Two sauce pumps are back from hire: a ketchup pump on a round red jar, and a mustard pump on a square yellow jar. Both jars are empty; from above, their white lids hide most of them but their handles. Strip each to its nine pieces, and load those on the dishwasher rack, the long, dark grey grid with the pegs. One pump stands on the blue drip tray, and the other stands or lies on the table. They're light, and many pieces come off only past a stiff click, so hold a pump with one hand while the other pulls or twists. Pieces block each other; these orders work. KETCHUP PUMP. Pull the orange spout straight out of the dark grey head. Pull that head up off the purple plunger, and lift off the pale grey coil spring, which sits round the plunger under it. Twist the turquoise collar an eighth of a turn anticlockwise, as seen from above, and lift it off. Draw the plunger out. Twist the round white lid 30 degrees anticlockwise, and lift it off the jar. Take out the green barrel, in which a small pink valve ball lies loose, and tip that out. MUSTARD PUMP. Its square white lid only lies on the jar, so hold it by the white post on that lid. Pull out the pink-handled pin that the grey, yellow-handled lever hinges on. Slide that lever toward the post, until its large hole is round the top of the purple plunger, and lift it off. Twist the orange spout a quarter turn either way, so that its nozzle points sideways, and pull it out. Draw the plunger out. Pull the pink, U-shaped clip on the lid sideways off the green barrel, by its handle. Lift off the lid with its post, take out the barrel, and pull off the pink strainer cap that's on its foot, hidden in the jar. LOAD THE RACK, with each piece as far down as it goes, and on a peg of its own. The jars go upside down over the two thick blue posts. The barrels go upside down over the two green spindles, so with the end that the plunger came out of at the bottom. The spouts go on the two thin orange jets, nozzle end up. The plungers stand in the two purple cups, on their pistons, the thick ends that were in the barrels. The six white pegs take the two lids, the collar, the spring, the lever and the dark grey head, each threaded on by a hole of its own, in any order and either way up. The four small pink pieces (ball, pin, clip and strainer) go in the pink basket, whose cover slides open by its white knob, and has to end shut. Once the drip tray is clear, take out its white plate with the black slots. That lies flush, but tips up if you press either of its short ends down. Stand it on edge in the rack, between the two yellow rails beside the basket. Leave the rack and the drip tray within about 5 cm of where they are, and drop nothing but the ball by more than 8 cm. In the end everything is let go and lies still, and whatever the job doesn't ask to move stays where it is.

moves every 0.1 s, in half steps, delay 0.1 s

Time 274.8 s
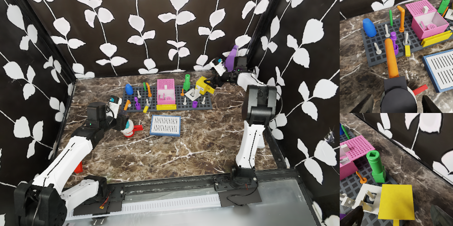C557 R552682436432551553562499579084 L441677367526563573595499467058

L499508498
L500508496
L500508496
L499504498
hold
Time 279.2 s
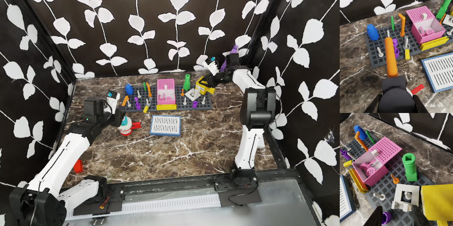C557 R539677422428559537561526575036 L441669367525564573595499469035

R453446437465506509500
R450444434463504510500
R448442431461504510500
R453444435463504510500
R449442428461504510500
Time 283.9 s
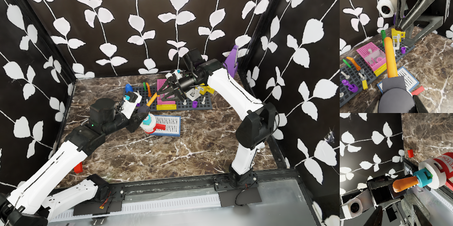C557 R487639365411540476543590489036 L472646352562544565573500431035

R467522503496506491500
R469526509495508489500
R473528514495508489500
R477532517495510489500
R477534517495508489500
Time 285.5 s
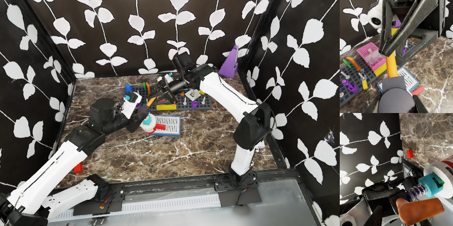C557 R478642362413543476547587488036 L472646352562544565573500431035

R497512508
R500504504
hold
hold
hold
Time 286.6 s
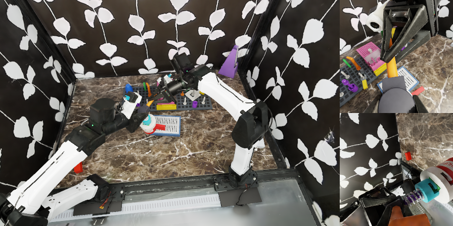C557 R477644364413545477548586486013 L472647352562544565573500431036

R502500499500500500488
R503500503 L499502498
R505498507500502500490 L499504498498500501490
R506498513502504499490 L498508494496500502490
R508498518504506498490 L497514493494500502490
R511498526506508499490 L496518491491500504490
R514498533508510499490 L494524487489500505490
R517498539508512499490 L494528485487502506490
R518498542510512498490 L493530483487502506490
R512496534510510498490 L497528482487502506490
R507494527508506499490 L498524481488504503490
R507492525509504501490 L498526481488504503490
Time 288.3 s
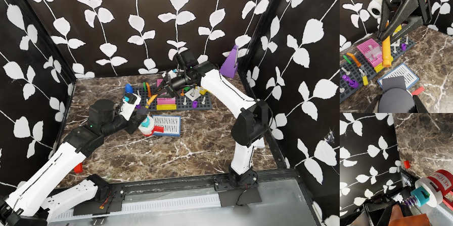C557 R481644372413547485549586486013 L471648350560546565573500432036

R503494503 L501526487490504502490
R503494501 L501526487490504502490
R503494501 L501528487488504503490
R503494501 L502528488489504505490
R503496501 L501524491491502504490
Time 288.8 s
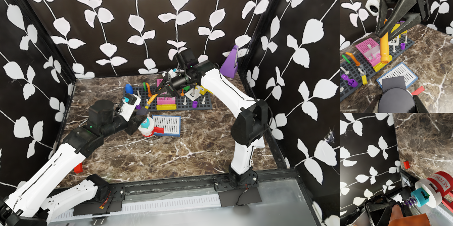C557 R481644372413547485549586487013 L470648350561547564572499431036

L500516496
L499508498
hold
hold
hold
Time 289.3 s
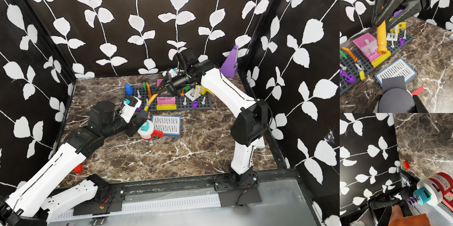C557 R482644373413547485549586488013 L470651348561550562572498431036

hold
R504504509503502497490
R510510518508502492490
R523526538518506481490
R535540557527508471490
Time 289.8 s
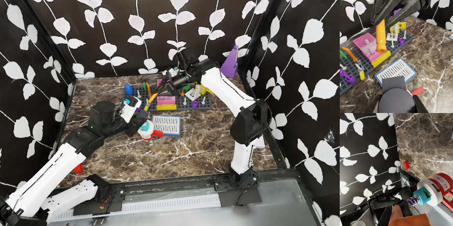C557 R482643374413548486549586489013 L470651348561550562572498431036

R543552569534510463490
R549558573537510460490
R551562572538510457490
R553562573540510457490
R553560577540510457490
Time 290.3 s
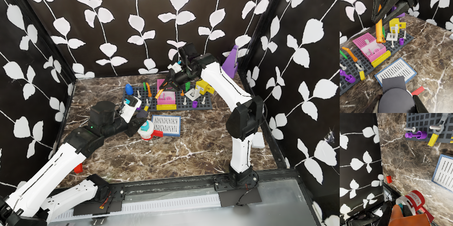C557 R488651386423564501564577503013 L470651348561550562572498431036

R554558579542512456490
R554554581543512458490
R553552584543512458490
R553550588545512459490
R553556593545512457490
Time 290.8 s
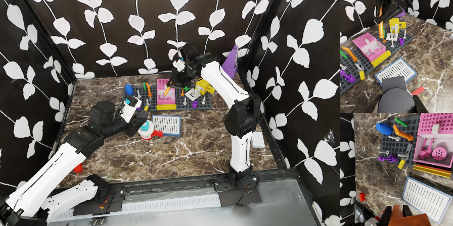C557 R497659399440577521580558516013 L470651349560551561572498431036

R555560592545512457490
R556558594545514457490
R556554594545514457490
R555550596545514459490
R555546596548514460490
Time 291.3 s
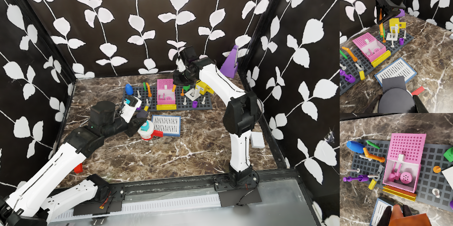C557 R504668411457581539590537522013 L470651349560551561572498431036

R555544592546514461490
R544528572537512469490
R537522567535512474490
R533518557530512478490
R531522552528512479490
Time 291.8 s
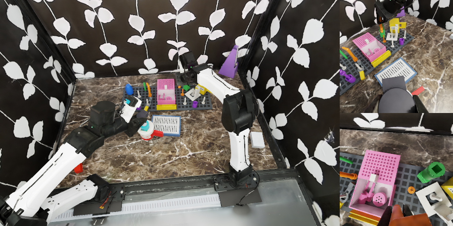C557 R511676424475578557596513525013 L470651349560551561572498431036

R527520543522510484490
R522522532517510488490
R519522524514508492490
R517524519512508493490
R515524515510508493490
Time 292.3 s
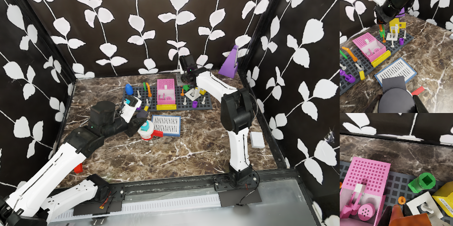C557 R514680429481574565597503524013 L470651349560551561572498431036

R513522516508508494490
R513522514507508495490
R512524512507508495490
R513522510505508496490
R514518507505508496490
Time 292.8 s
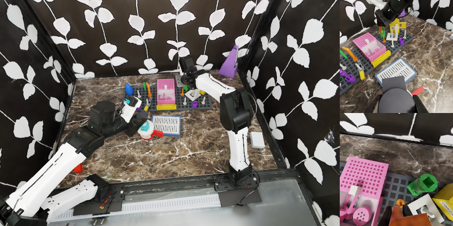C557 R514683430482573566597502524013 L470651349560551562572498431036

R512512508506508498490
R512510508506508498490
R514508507506508498490
R513508505506508498490
R511506504503506497490
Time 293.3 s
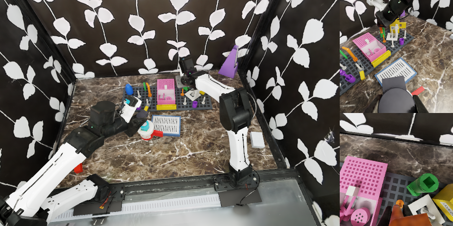C557 R514684431483572567597501523013 L470651349560551562572498431036

R507500506504506498490
R502494506
R502496504
hold
hold
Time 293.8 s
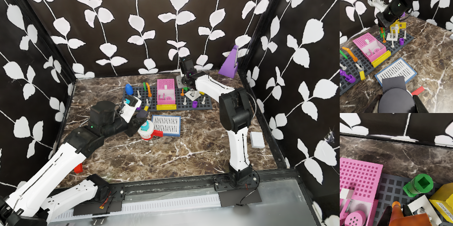C557 R516685432486571569598499521013 L470651349560551562572498431036

hold
hold
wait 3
R498504496
R500506496
R500510496
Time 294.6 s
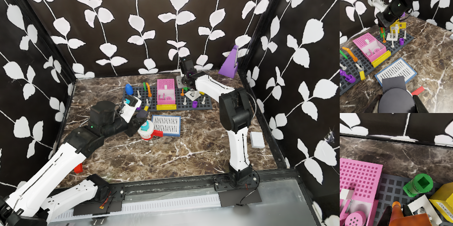C557 R516685431486571569598499520013 L470651349560551562572498431036

R501508497499500498490
R500504500
hold
R498502501
hold
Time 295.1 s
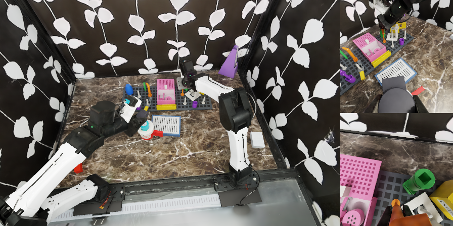C557 R516687431487572568598499520013 L470651349560551562572498431036

hold
hold
R499496503
hold
hold
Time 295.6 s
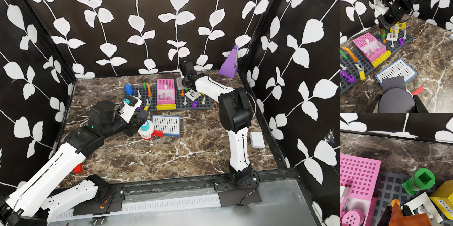C557 R516687431487572568598499520013 L470651349560551562572498431036

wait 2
R500502500
R499504498
R499508498
R500510500
R498514501
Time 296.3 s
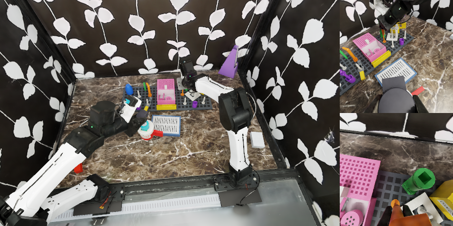C557 R517688431487572568598499520013 L470651349560551562572498431036

R498516501
R498516501
R500520500
R500524500
R500528500
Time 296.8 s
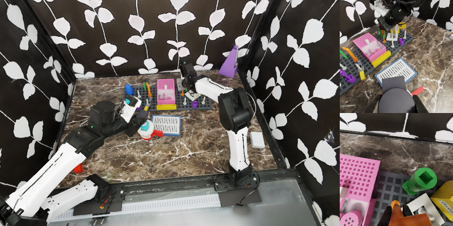C557 R516689431487571569598499520013 L470651349560551562572498431036

R500532500
R500534500
R500530500
R502528499
R502528499
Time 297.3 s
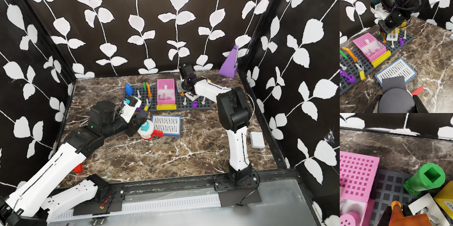C557 R516693431487571569598499520013 L470651349560550562572498431036

R500530500
R500532500
R500530500
R502528499
R502526499
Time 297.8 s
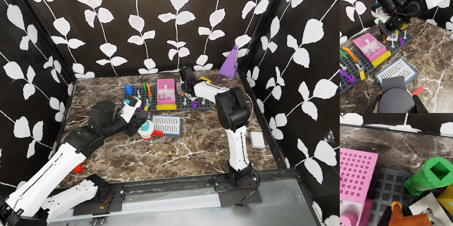C557 R516696431487571569598499520013 L470651349560550562572498431036

R500526500
R500530500
R500528500
R502522499
R502514499
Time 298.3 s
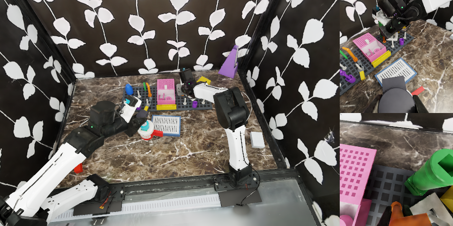C557 R516700431487571569598499520013 L470651349560550562572498431036

R502510499
R500510500
R499510498
R500510500
R502508499
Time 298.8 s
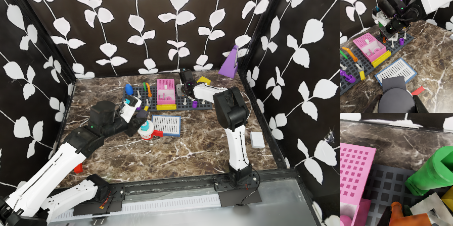C557 R516700431487571569598499520013 L470651349560550562572498431036

R502504499
hold
hold
R502500499499500498514
R502500499499500498513
R502500499499500498511
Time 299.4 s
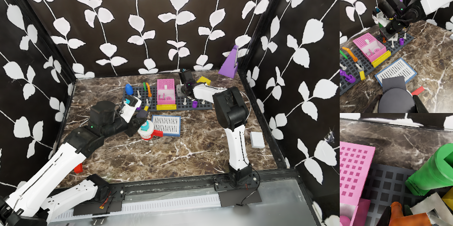C557 R516701431487572569598499520020 L470651349560550562572498431036

hold
hold
hold
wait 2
R499490494
R501478487
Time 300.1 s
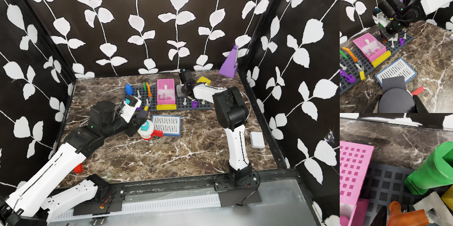C557 R517701431488572568598498520025 L470651349560550562572498431036

R502452475
R506426463
R505410446507490506500
R500400439511484510500
R495420428515470515540
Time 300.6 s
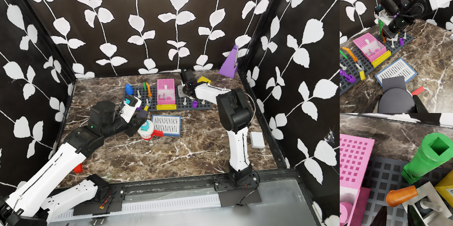C557 R519697425488574566598498521025 L470651349560550562572498431036

R485438426517460519540
R483452425520452522540 L507502501502506499490
R477446431524448525525 L513502501502512499490
R477434436527446528516 L529506503501528497490
R473428438531444530500 L539508500501540497490
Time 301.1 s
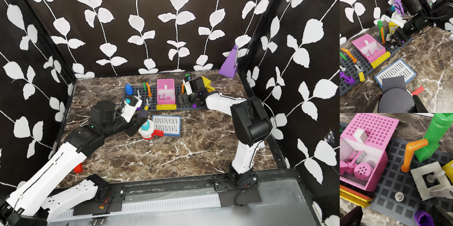C557 R520694407468571563591505541088 L471651349562550560571498429036

R471426432532444530500 L548508501503550497490
R471432428532442530500 L554500494505556496490
R472434425530442529500 L557496491507560495490
R473434422530442529500 L558494488508562494490
R474436420530442529500 L557498486508564492490
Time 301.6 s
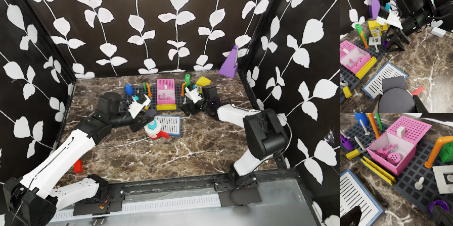C557 R519689393442559555574512566090 L479654352575550542551497414036

R474438415530440529500 L554500483506564493490
R477442412530440529500 L553502482504564494490
R478442409529440527500 L549504477501564493490
R480444404529440527500 L546508471498564494490
R482446403527440528500 L542514467494564496490
